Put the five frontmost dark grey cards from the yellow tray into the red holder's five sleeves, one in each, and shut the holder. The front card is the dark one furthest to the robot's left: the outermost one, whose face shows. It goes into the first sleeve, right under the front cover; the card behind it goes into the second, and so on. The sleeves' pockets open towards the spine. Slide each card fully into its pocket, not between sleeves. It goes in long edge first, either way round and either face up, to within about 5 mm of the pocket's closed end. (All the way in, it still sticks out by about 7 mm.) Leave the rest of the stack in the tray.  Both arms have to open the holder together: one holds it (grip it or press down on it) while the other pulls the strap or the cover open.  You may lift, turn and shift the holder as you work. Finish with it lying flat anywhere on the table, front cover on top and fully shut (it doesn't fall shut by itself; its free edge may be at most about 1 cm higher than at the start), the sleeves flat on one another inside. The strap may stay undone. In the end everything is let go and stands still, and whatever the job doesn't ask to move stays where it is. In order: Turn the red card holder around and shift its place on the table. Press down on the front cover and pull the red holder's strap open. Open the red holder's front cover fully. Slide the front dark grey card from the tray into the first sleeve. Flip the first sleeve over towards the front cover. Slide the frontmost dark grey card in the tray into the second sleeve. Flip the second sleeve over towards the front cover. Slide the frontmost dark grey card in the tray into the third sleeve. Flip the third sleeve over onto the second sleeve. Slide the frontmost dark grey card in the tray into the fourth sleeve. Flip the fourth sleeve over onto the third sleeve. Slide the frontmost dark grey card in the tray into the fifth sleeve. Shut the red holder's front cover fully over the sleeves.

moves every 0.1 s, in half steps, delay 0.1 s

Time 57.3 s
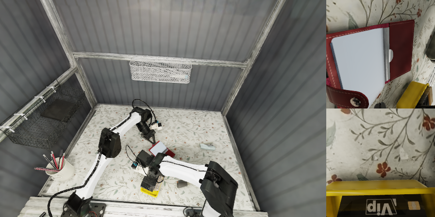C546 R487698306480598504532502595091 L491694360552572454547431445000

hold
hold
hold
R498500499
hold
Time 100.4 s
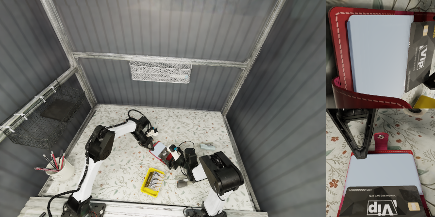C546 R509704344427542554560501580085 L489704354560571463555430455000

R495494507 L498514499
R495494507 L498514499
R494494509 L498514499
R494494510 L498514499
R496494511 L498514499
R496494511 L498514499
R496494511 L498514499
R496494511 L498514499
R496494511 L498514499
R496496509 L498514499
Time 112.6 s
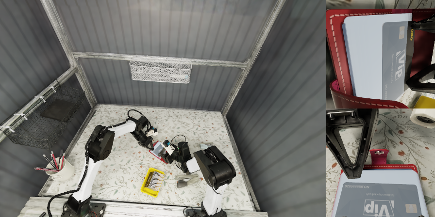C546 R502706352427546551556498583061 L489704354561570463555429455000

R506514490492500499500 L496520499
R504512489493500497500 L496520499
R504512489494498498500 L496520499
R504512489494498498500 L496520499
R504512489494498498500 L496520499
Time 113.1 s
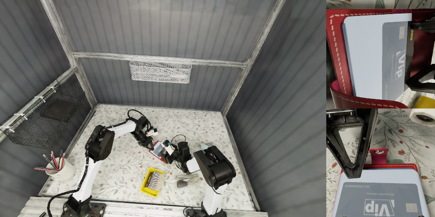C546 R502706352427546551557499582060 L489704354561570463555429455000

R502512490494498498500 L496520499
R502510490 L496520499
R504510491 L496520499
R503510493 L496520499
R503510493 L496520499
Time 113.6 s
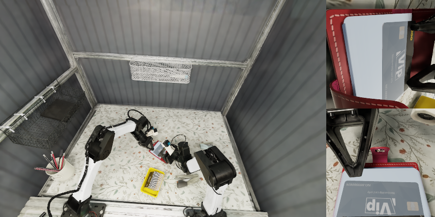C546 R502706352427546550556500583060 L489704354561570463555429455000

R502510494 L496520499
R502508494 L496520499
R501508496 L496520499
R501508496 L496520499
R501508496 L496520499
R501508496 L496520499
R501506496 L496520499
R501506496 L496520499
R501506496 L496520499
R503506497 L496520499
R503506499 L496520499
R503506499 L496520499
R501506496 L496520499
R506502496 L496520499
R511496494 L496520499
R515498489 L496520499
R520500488 L496520499
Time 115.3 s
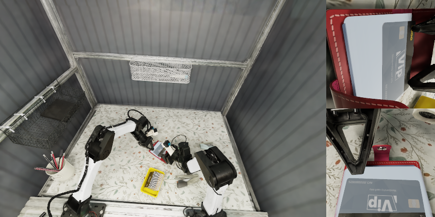C546 R503706350426547549555500583060 L489704354561570463555429455000

R518498492 L496520499
R513490499 L496520499
R509482506505504504500 L498518499
R506486511505504504500 L499518497
R503490514505504504500 L498518499
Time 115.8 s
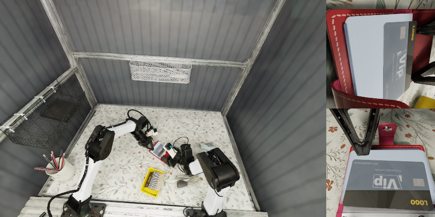C546 R506708347427549547554501584060 L489704355561570463555429455000

R501494513505504504500 L498518499
R501498513503506503500 L498518499
R501498513503506503500 L496518499
R501498513503506503500 L499520497
R501498513501506503500 L498520499
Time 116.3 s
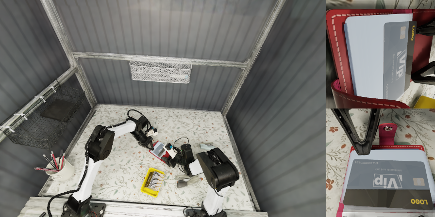C546 R506708347426549547554500584060 L489704355561570463555429455000

R501498513 L498520499
R501498513 L496520499
R500498515 L498520499
R501498513 L498520499
R503498514 L498520499
R503498514 L498520499
R503498514 L498520499
R501498513 L498520499
R501498513 L498520499
R501498513 L498520499
R500496517 L498520499
R496496520 L498520499
R496496522 L498520499
R494494526 L498520499
R492494527 L498520499
R489494528 L498520499
R488494530502506501500 L499520497
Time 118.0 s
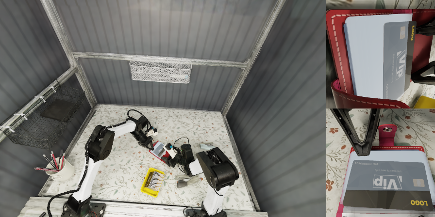C546 R506708347426548547554501584060 L489704355561570463555429455000

R486494529502506501500 L498520499
R485494528502506501500 L498520499
R485494528502506501500 L497520497
R483494528502506501500 L498520499
R483496528502506501500 L498520499
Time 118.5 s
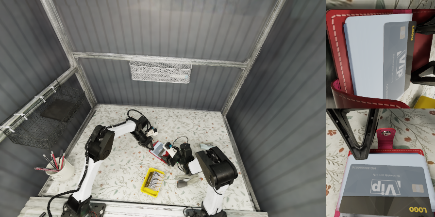C546 R505708348426548547554501584060 L489704355561570463555429455000

R483494526502506501500 L496520499
R485496526502506501500 L498518499
R485494526502506501500 L499520497
R486494525502506501500 L499520497
R486494525502506501500 L499520497
R486494525502506501500 L499520497
R486494525502506501500 L499520497
R486494525502506501500 L499520497
R486494525502506501500 L499520497
R486494525502506501500 L499520497
R486494525502506501500 L499520497
R486494525502506501500 L499520497
R486494525502506501500 L498520499
R487494521502506501500 L499520497
R492494516502506501500 L499520497
R495492513502506501500 L499520497
R498492510502506501500 L499520497
R498492510502506501500 L499520497
R497492512502506501500 L498520499
R497492512502506501500 L499520497
R497492512502506501500 L499520497
R497492512502506501500 L498520499
R497492512502506501500 L499520497
R497492512502506501500 L499520497
R497492512502506501500 L499520497
R497492512502506501500 L499520497
R497492512502506501500 L499520497
R497492512502506501500 L498520499
R497492512502506501500 L499520497
R497492512502506501500 L499520497
R497492512502506501500 L499520497
R497492512502506501500 L499520497
R497492512502506501500 L499520497
R497492512502506501500 L499520497
R497492512502506501500 L499520497
R497490514502506501500 L499520497
R497488514502506501500 L499520497
R497486514502506501500 L499520497
R494484515502506501500 L499518497
R493484517502506501500 L499520497
R491484518502506501500 L499520497
R490486520502506501500 L499520497
R490486520502506501500 L499520497
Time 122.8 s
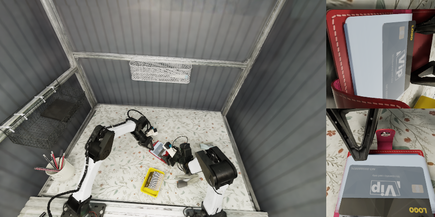C546 R505708349426548547554501584060 L489704355561570463555429455000

R490486520504506501500 L499520497
R490484520504506501500 L499520497
R490484520504506501500 L499520497
R490484520504506501500 L499520497
R490486520504506501500 L499520497
R490484520504506501500 L499520497
R490484520504506501500 L499520497
R490486520504506501500 L499520497
R490486520504506501500 L498520499
R490484520504506501500 L499520497
R490486520504506501500 L499520497
R490484520504506501500 L499520497
R494482515504506501500 L499520497
R499480513504506501500 L499520497
R500478511503506503500 L499520497
R504476506503506503500 L499520497
R507474503503506503500 L499520497
R509472504503506503500 L498520499
R506474507503506503500 L499520497
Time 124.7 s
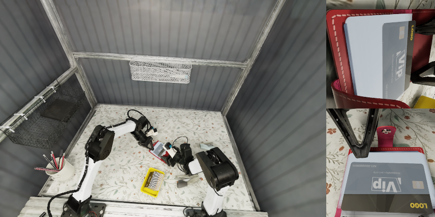C546 R505708347427549547554501584060 L489704355561570463555429455000

R502476512504504506500 L499520497
R501476513504504506500 L499520497
R500478515506504507500 L499520497
R500478515506504507500 L499520497
R500478515506504507500 L499520497
R500478515506504507500 L499520497
R500478515506504507500 L499520497
R500478515507504505500 L499520497
R499478514507504505500 L499520497
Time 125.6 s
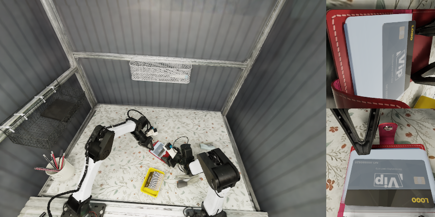C546 R506708347427550546555502584060 L489704355561570463555429455000

R499480514507504503500 L499520497
R499480513507504503500 L499520497
R499482513508502501500 L499520497
R499482513510500502500 L499520497
R496482511510500502500 L499520497
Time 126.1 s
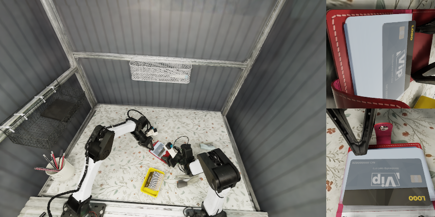C546 R506708347428550548557504582060 L489704355561570463555429455000

R494482510510498502500 L499520497
R493482508508498501500 L499520497
R491482505508496501500 L499520497
R491484505507496503500 L499520497
R493488506506496502500 L499520497
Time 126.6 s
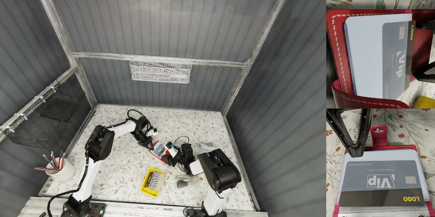C546 R507707348428549549558502582060 L489704355561570463555429455000

R494494504 L499520497
R495496502 L498518499
R495496502 L499520497
R496498500 L499520497
R496498500 L499520497
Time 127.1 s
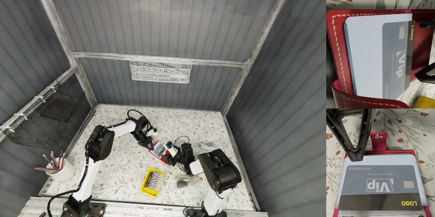C546 R506706349428548550557501582060 L489704355561570463555429455000

L499520497
L499520497
R501504498 L499520497
R501506498 L499520497
R501506498 L499520497
